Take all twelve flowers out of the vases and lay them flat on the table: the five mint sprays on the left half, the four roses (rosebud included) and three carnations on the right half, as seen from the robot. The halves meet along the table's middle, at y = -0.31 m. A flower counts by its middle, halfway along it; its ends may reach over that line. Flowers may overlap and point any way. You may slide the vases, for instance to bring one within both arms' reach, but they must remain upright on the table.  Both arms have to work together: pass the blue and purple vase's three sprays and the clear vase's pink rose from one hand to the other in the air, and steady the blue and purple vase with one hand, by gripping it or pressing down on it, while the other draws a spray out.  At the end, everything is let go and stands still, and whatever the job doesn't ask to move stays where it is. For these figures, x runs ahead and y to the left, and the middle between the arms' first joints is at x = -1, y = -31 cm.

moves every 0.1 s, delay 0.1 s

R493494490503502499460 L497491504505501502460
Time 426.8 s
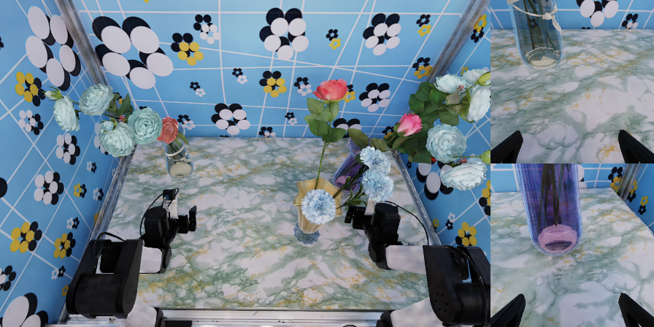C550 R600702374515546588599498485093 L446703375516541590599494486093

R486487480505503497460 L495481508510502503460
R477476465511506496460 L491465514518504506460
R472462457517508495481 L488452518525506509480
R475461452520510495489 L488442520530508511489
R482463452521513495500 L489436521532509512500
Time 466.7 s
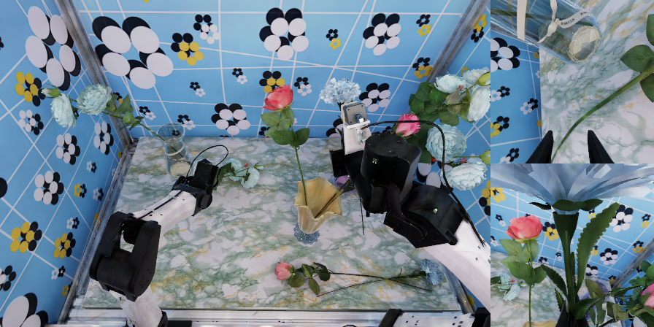C550 R551604358496518598595469510001 L445691387452560564573568492034

R486560464487479485499 L498465522537498475500
R486561464487479486499 L496463521538498475500
R486561464487479486500 L495460520538498475500
R487563464487479486499 L495457518539499476500
R487563464487479486500 L495455516539499476500
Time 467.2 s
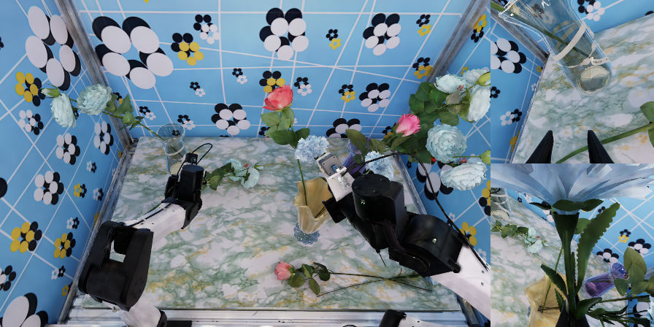C550 R546629346477540589581457540001 L442686392461545581588545517034

R488564464487479486500 L493454514540500476500
R489564464487479486499 L492451512541500476500
R490564464487479486499 L491451509541500477500
R492566464487479487500 L491453507540501477500
R493566465487480487500 L490457505539502478500
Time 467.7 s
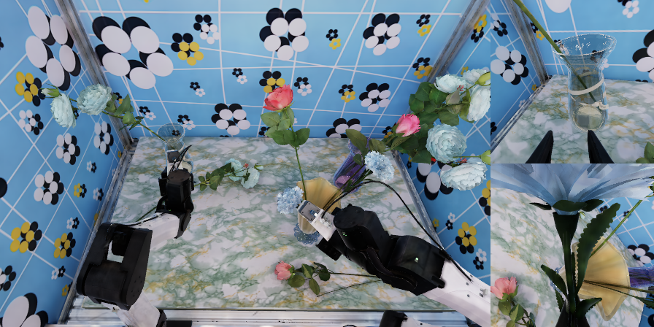C550 R542656333467561572558453566001 L439676396466519592594510532034

R494568467487480487500 L488460503538502478500
R494569468487480487500 L486460501538502479500
R495570470487480488500 L486459501536503481500
R494571472487480489500 L486460501534503482500
R493568476489482491500 L487464507526503488500
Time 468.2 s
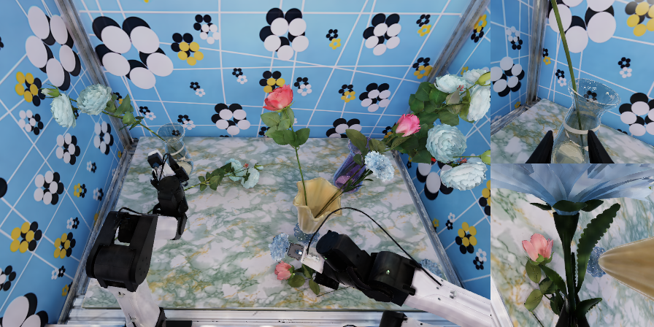C550 R542686321468581549532460586001 L433667399465492594591474531034

R493565479491483494500 L489467515519503492500
R491554487496488499500 L493471512513503497500
R490544494499492502500 L497479506509503499500
R488528499502495505500 L500489499505503500500
R488518502503496506500 L500492499504503501500
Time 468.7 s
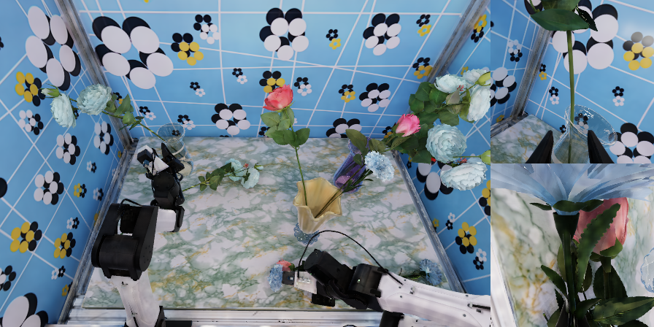C550 R544712314473590534516469594001 L430661404464480591588460526034

R489506502504497506525 L500492499503503501500
R490501502503498505525 L500492499503502501500
R493499500502498503518 L499494499503502501500
R496500498 L500494498
R498501497 L500496498
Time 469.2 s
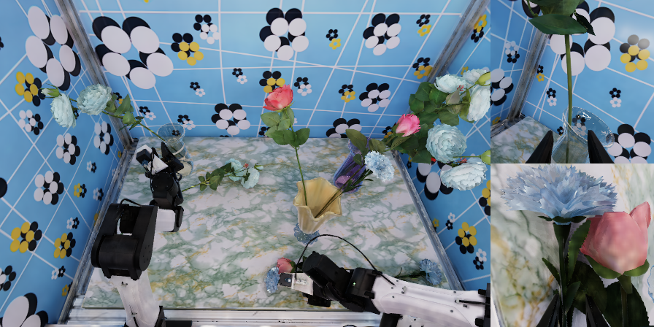C550 R541715315469588536516468593025 L430659404466478591588459523034

R499501497
R500501498
R500501498
L500502499
L500502499
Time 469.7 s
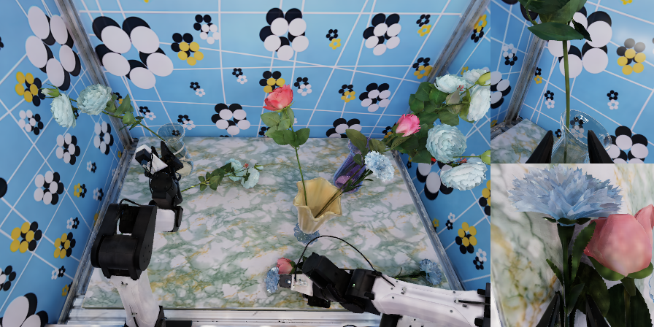C550 R541715315468588536514467593025 L430658404467477591589459522034

hold
hold
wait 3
R504489497 L496497508
R507478493 L492495517499499500500
R512463489501502502509 L488492527
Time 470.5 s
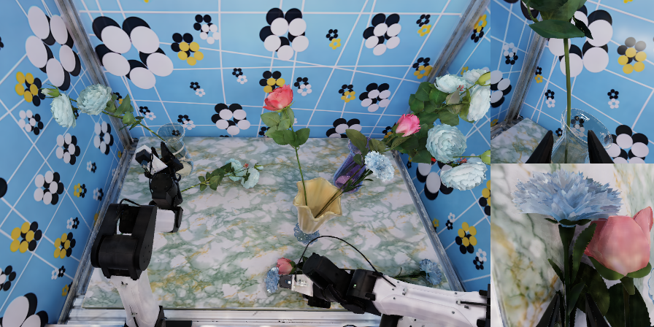C550 R541714314467587536514467593025 L430658404467477591589459522034

R515453488501503502509 L486493534498499501500
R515453496503509507505 L488500536496500501500
R516459503505514511500 L489505535495500500500
R516468510507519515500 L492506531495501500500
R514469515509521518500 L493506527496501500500
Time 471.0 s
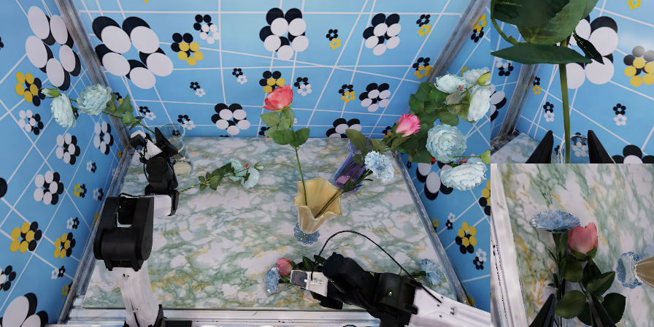C550 R543696312456578543524463590033 L425653415464475590588459524034

R512471519510523521500 L496506520496502500500
R511472521510523523500 L497507516496501500500
R509468524511524525500 L499507511497501500466
R509465525512524527500 L499507509498501499466
R510463526513524529500 L499507507498501499486
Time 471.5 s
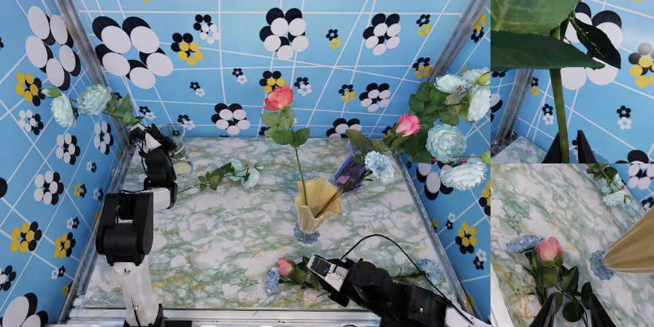C550 R547685317449558564553463576033 L423652419465476590588460524008

R512461525513524530500 L500507507
R514459525513523531500 L500507507
R515456524513523532500 L500507507
R518456523513523533500 L500498500
R521456523513524533500 L500489492
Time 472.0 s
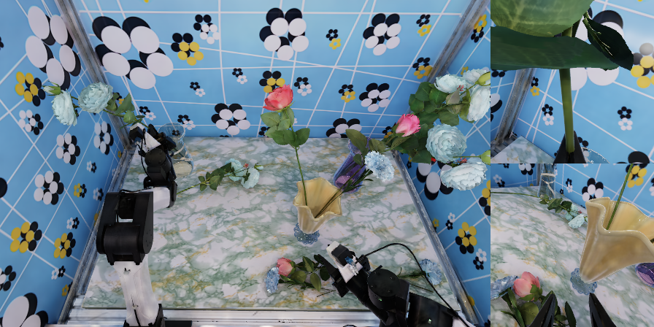C550 R551674324451530582579475556033 L423652420464476590588460524001

R524456523513525534500 L497469487498502500500
R526456523513524534500 L493449483
R530456522513524535500 L487430479
R533456521514524536500 L484421478502502501500
R534458519513523536500 L484420480502502501500
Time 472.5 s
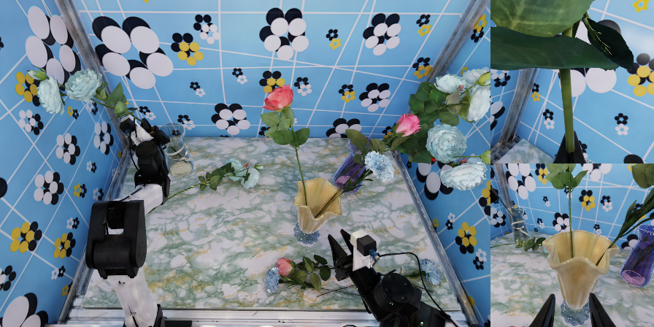C550 R558663331468503595595499532033 L420641417466479591588460524001

R536460517513522536500 L484425481
R536461518513521534500 L487430484499503501500
R535462518513519533500 L490432485499504501500
R526469521510513525500 L494434485499504501500
R518474523508508518500 L496437485499504501500
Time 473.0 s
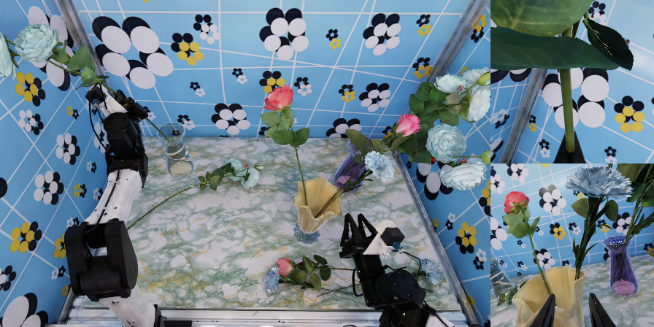C550 R568653339495484599596528510033 L412612413467476591589460521001

R510478515507503512500 L499446485500503500500
R502478507506499509500 L500455485
R500479501506498508500 L501472487
R500481500505499507500 L501483488
R501483500504499506500 L501488489
